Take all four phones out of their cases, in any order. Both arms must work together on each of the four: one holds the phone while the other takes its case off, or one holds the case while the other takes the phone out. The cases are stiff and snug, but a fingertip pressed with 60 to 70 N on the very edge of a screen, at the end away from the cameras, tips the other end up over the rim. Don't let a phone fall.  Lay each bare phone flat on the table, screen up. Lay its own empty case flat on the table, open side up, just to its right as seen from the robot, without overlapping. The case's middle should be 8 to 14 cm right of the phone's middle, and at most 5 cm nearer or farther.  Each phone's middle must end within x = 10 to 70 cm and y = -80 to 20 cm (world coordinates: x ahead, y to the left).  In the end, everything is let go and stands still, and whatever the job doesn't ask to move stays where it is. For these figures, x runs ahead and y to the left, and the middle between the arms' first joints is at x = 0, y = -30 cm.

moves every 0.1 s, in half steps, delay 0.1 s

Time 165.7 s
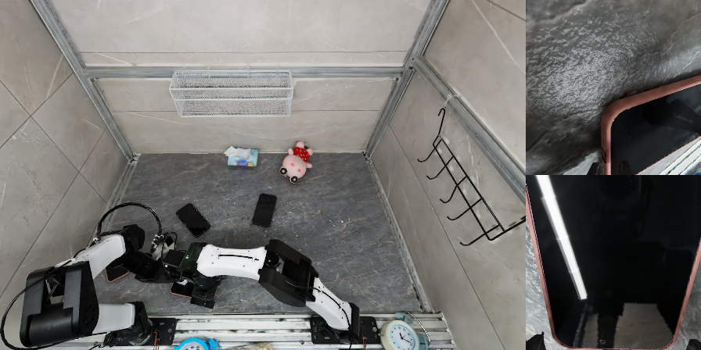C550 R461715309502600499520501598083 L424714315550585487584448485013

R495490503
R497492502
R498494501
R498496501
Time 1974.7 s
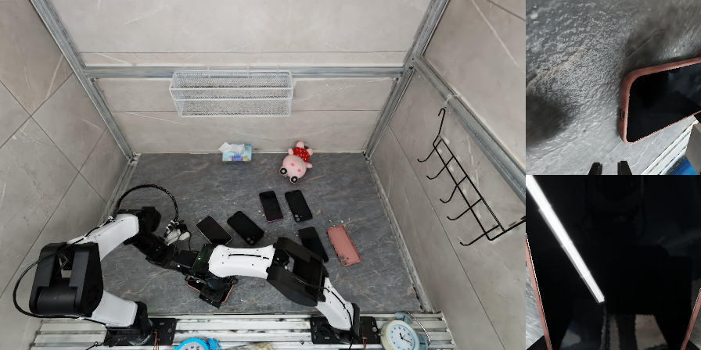C550 R468717309502600499542500591073 L431708324547585476579448469030

R534478506498506501490 L565490524480464517540
R559476510498508501490 L574486535478456518540
R588476511498512501490 L571488542478450518531
R586478519501514506490 L577486536475448512512
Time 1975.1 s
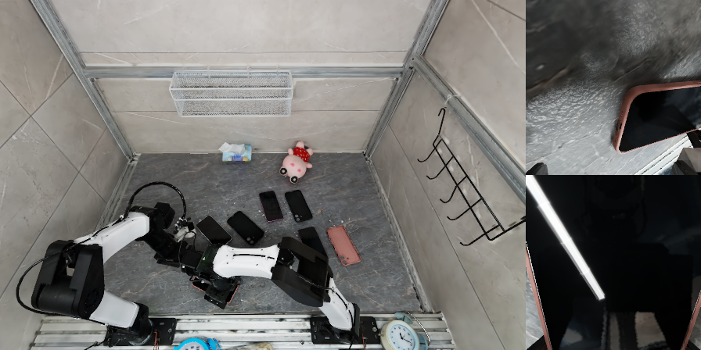C550 R477717309506600498544499590073 L440707326541588476588455486090

R558478520502510508490 L560490527480458509500
R556476521503510510490 L557490529483458510500
R559478521503510510490 L561492529481458511500
R553478520503508510490 L556492528484466509500
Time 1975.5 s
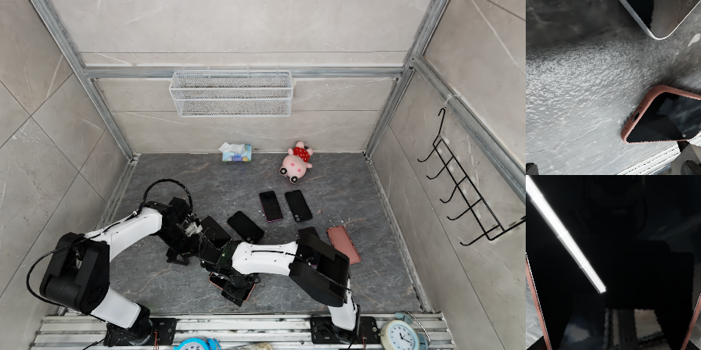C550 R487717310506600498549499587073 L448706329541588475591459505091

R559476521503510510490 L559494530484464512500
R559478521504508511490 L558494528482460513500
R552480518503506510490 L552496525486466513500
R558480520503506510490 L554502522486464513500
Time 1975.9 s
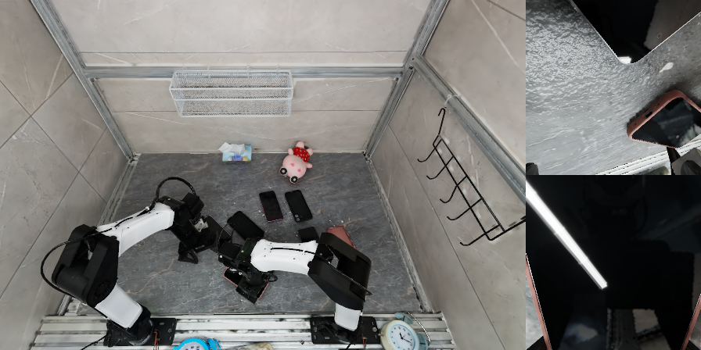C550 R501716312506600497556499583073 L458704332540588475591466524091

R560482520503506510490 L558506520486462515500
R556486516504506507490 L551508519487468514500
R558486517504506507490 L559510521487464517500
R558488517504504507490 L561512522485458518500
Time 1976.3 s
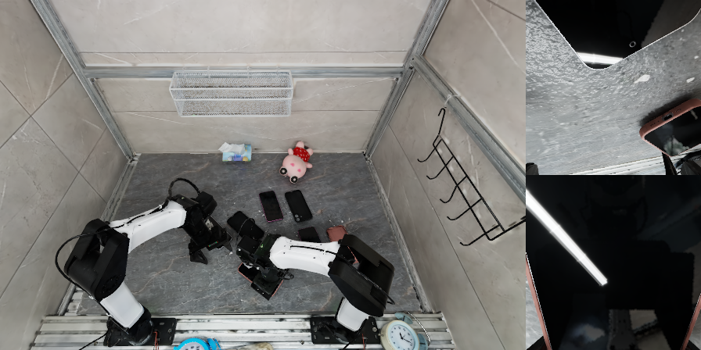C550 R510715314504600497560500580073 L464705333538589474588473539091

R549496513504502507490 L572514520484454521500
R533502513504500507490 L578516519484452521500
R509500511504496507490 L571514519484452521500
R499498510504496507490 L562514519486454520500
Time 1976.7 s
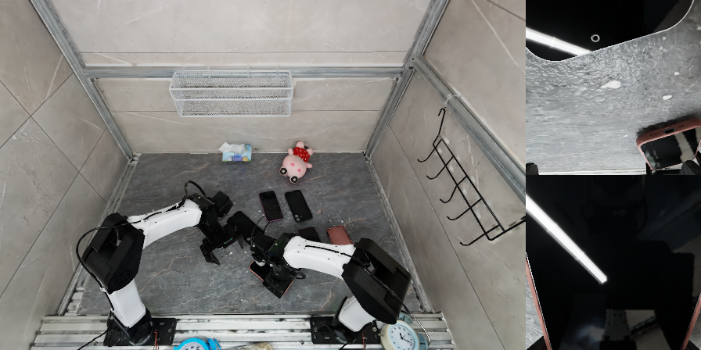C550 R518716315505600497563500578073 L475706334536590473581485557091

R493492511504496507490 L551512516490460518500
R494492510504498507490 L535510512492470514500
R496492509503498505490 L529510511494476510500
R496492509503498505490 L527510510494480510500
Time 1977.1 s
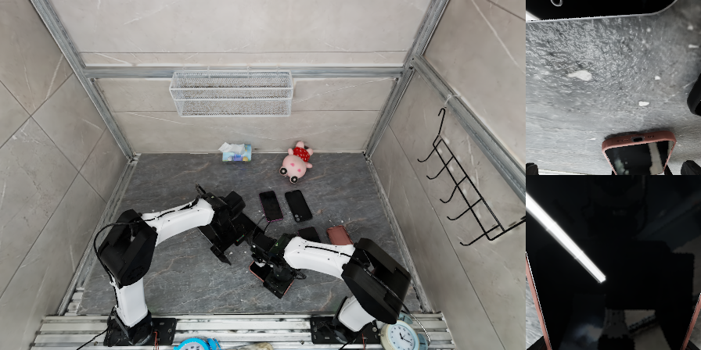C550 R518717315504600497562500578073 L482707336534590474570494572091

R497492506503500505490 L529512511496482509500
R496492505 L530510508496486509500
R497494502 L527510507496486509500
L527510507496486509500
